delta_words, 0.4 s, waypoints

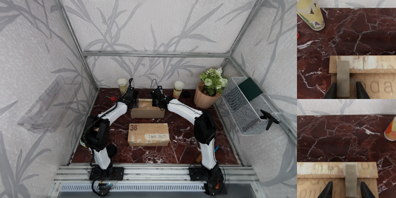R 84 723 602, 0 71 70, 100 2 -1, 41. L -110 739 596, 3 74 68, 100 -1 -3, 28. Camera 879, 1 76 65, 100 -1 0

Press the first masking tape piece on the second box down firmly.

R right 3 down 8 near 5 tipnear 1 tipright 1 close 41 L left 3 down 2 near 2 ccw 1 tipleft 1 open 1
